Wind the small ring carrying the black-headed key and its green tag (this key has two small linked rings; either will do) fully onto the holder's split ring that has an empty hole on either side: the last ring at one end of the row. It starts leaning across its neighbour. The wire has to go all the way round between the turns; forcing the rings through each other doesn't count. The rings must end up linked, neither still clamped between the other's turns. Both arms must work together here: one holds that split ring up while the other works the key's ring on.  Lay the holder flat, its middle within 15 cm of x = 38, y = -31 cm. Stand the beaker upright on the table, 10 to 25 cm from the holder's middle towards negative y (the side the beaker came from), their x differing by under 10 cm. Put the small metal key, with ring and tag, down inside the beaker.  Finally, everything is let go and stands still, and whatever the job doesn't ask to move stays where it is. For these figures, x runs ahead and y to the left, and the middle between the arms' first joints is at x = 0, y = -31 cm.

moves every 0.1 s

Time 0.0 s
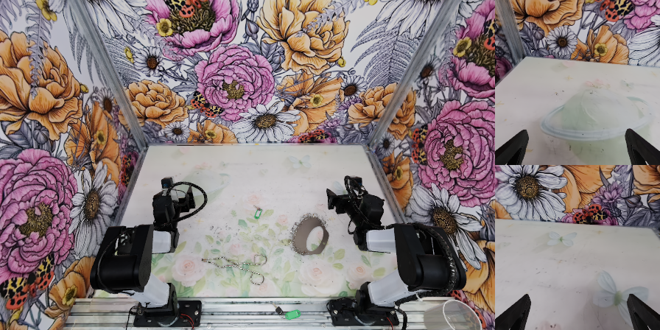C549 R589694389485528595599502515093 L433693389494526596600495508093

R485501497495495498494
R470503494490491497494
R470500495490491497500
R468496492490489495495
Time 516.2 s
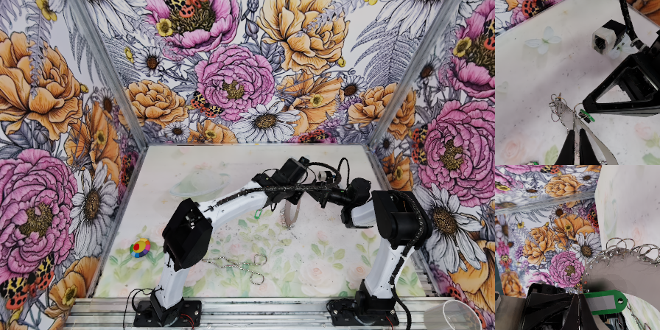C549 R550684385406501534495599484001 L544681382545571555577501436006

L501507504
L501507504
L500505502
L500503500
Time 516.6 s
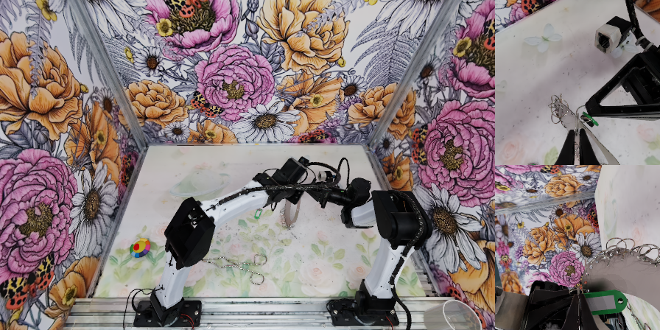C549 R550684385406501534495599484001 L544683383544572554577501436006

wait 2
L501500500
L501501501
L502501502
L502501502
L502501502
L501501502
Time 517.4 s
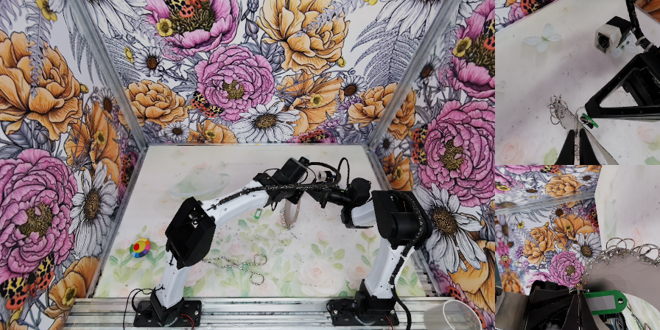C549 R550684385406501534495599484001 L544683383544572554577500436006

hold
hold
hold
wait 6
L501500500501500500495
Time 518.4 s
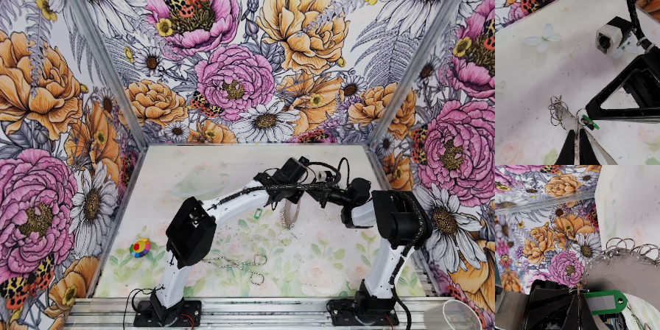C549 R550684385406501534495599484001 L545683383544572554577500436004

L501500500501500500495
hold
hold
hold
L501500499500500500507
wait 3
R499499499
L500499498
R498499497 L499499497
R496498496 L497499495501500499500
R494497493 L495497493
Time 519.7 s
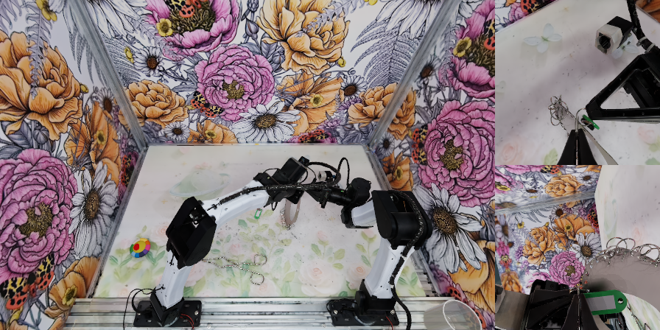C549 R550684385406501534495598484001 L545684383544572554577500437003

R492496491 L493496491
R491495488 L490492488501500499500
R491492486 L489486486502500498500
R491488485 L488482486503500497500
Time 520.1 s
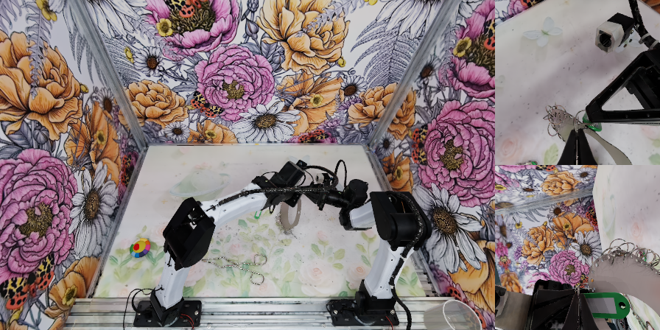C549 R547685382406502533495598481001 L542686381543572554577501437003

R491486485 L489480486504500496500
R491486486 L488480486504500496500
R492487486 L489480486504499496500
R492487486 L489480487504499496500
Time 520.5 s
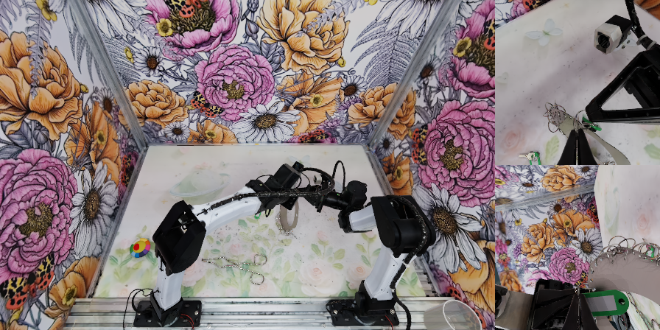C549 R545682379405501532495598481001 L539683378545571555577500436003

R493487487 L489480487504499496500
R493487487 L490480487505499496500
R493487488 L490480488505499496500
R494487489 L491480489505499497500
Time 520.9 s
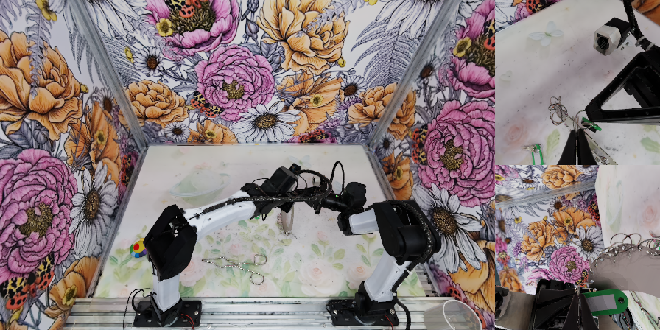C549 R542680376405501532495598481001 L537681375546569556577500436003

R495487490 L491479490504499497500
R496487491 L492479491504499496500
R496487491 L492480491504500496500
R497488492 L493481491504500496500
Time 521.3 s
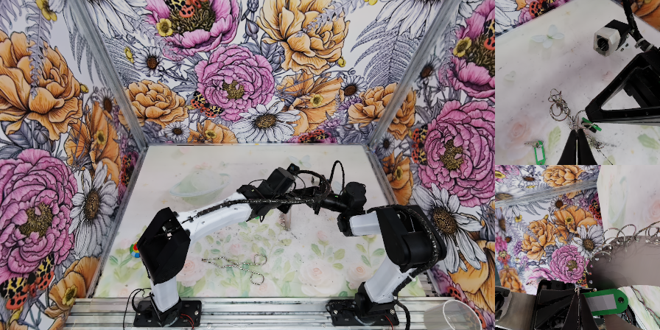C549 R540677374405501532495598482001 L535678373547567557577500436003

R498489492 L494481492504500497500
R499490493 L495482493504499497500
R499490493 L495482493504499497500
R498491494 L494483493504499497500
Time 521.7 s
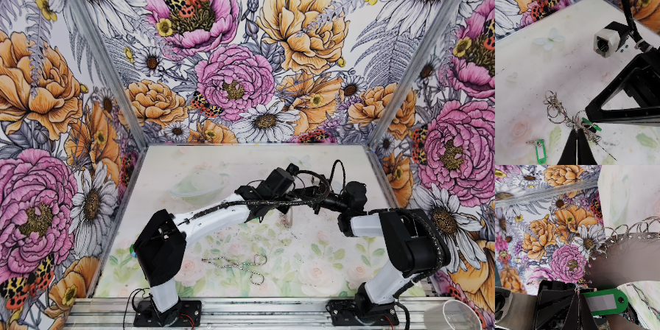C549 R540675373405502532495598481001 L535677372548566558577501436003

R499492494 L495484494503500497500
R499492495 L495484495503500497500
R500493496 L496485495503500497500
R500493496 L496485495503500497500
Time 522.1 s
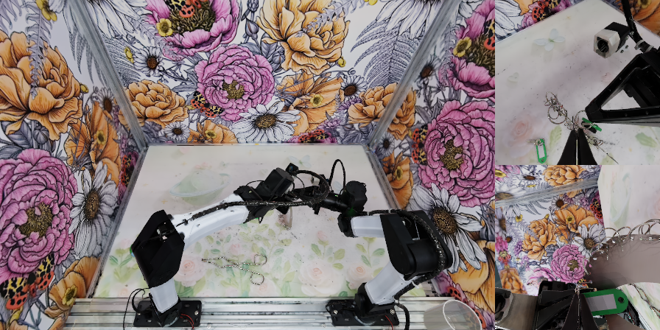C549 R540675373405502532495598481001 L534676372548566559577501437003

R500494496 L496486495503500497500
R500494496 L496486495503500497500
R500494496 L497485495503500497500
R501493496 L497485495503500497500
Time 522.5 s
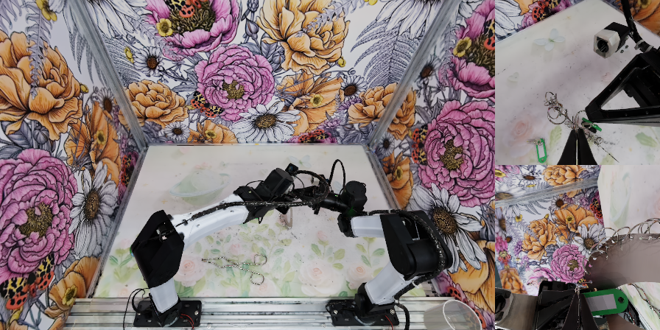C549 R539675373405502533495598481001 L534676372548565559577501437003

R501493496 L497485496503500497500
R500494496 L496486496503500497500
R500495497 L496487496503500497500
R500495497 L496487496503500498500
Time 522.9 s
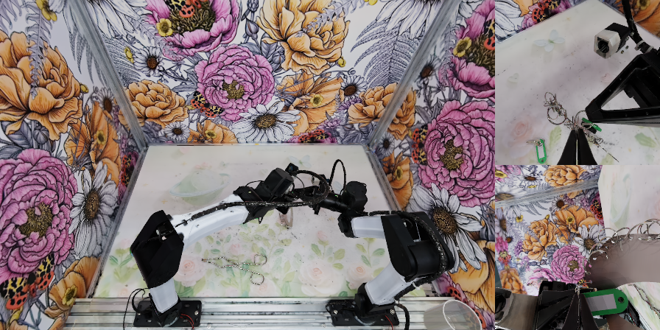C549 R540674373406502533495598481001 L534676372548565559577500436003

R500495497 L496487496502500498500
R500495497 L496487496502500498500
R500495497 L496487496502500498500
R500495497 L496487496502500498500
R500496497 L496487496502500498500
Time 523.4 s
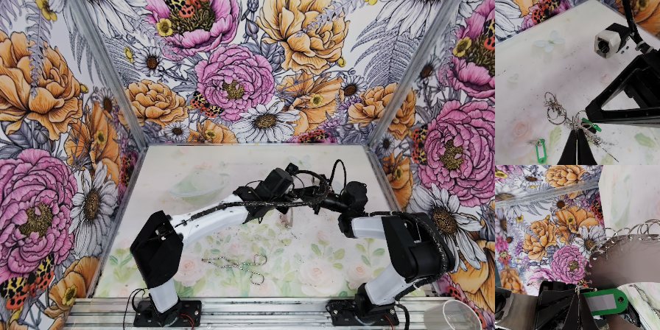C549 R540674372406501534495598482001 L534675371549564559577500436003

R500497497 L496489496502500498500
L497492497
R500502499 L498496499
R500502499
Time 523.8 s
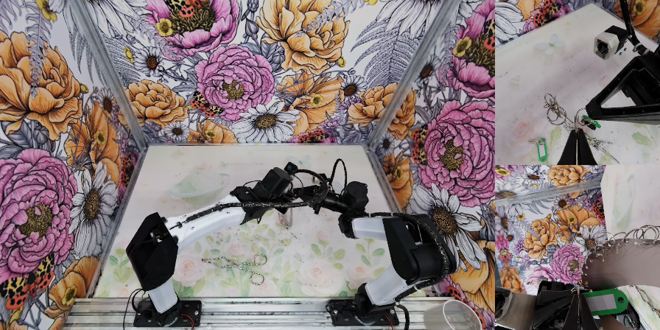C549 R539673372406501534495599484001 L534673371549563560577500436003

R500502499
R500502499
R500502499
R501502499
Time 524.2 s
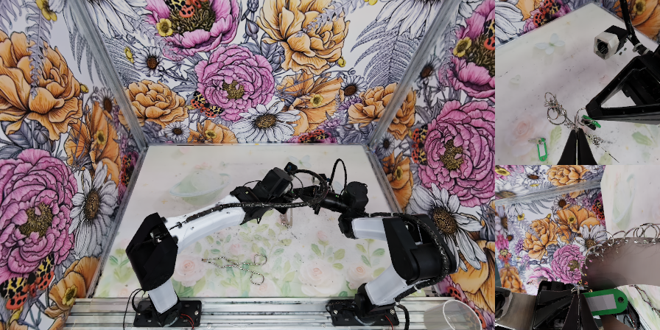C549 R539673372406501534495599484001 L534673370549563559577500436003

R501502499
L500498501
L500497501
L500497501
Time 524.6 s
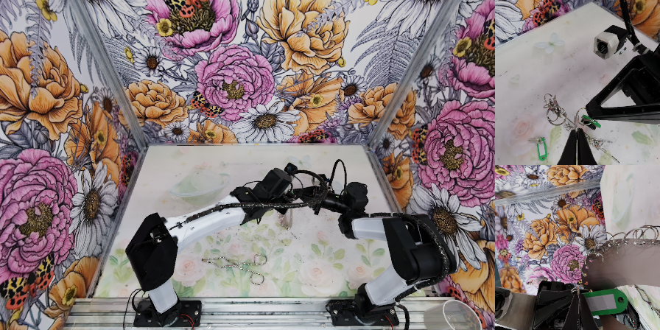C549 R539673372406501534495599483001 L534673370549564559577500436003

L500498501
L501498501
L501498501
L501498501
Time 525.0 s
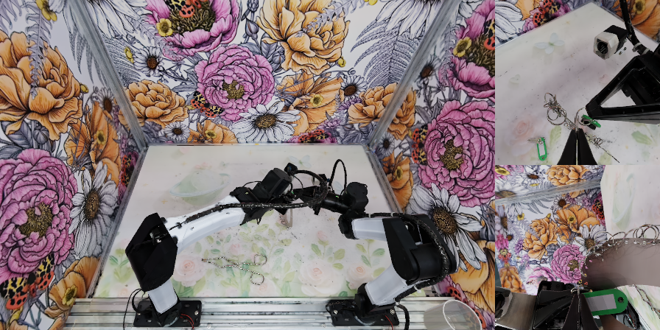C549 R539673372406501534495599484001 L534673370549564559577500436003

L500498501
L500498501
L500498501
L500498501
L500498501
L500498501
L500498502
hold
L501499501503499498500
R500501501 L501499501505499496500
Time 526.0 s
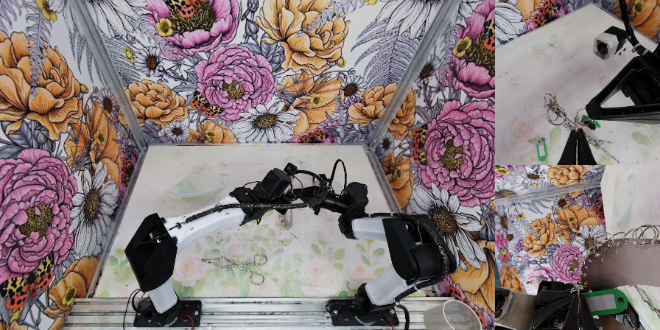C549 R539673372406501534495599484001 L534673370550562560577500436003

L500499502507499495500
L501498502507499495500
L501498503507499494500
L501498503508500494500
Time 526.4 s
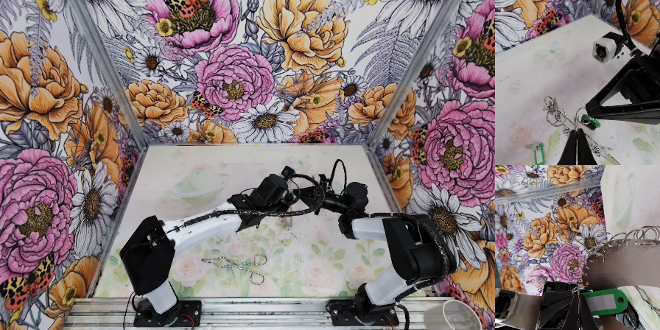C549 R539673371406501533495599484001 L533673370553556564577499437003

L501498504508500494500
L502497503508500495500
R500500502 L502497503508500495500
R500500502 L502497503509500495500
